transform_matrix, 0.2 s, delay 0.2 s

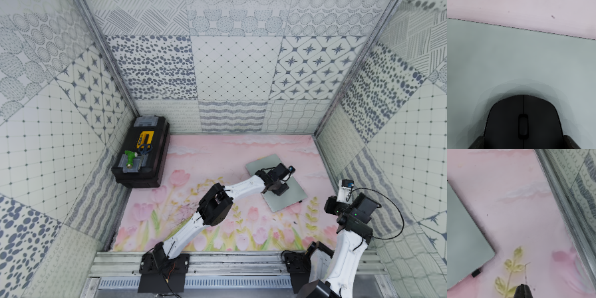R 215 -413 161, 74 -19 -65, -26 -97 0, 0. L 345 -243 39, 32 -53 -78, -85 -53 1, 56. Camera -105 61 907, 63 -1 -78, -1 -100 0
right matrix: 0.625 -0.259 0.736 0.215 -0.172 -0.966 -0.195 -0.413 0.762 -0.005 -0.648 0.161; gripper: 0.000
left matrix: 0.420 -0.848 0.322 0.345 -0.661 -0.530 -0.531 -0.243 0.621 0.010 -0.784 0.039; gripper: 0.056

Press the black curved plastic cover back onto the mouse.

right matrix: 0.625 -0.260 0.736 0.215 -0.172 -0.966 -0.196 -0.413 0.761 -0.004 -0.648 0.161
left matrix: 0.418 -0.845 0.332 0.346 -0.661 -0.534 -0.526 -0.244 0.623 0.000 -0.783 0.035; gripper: 0.015
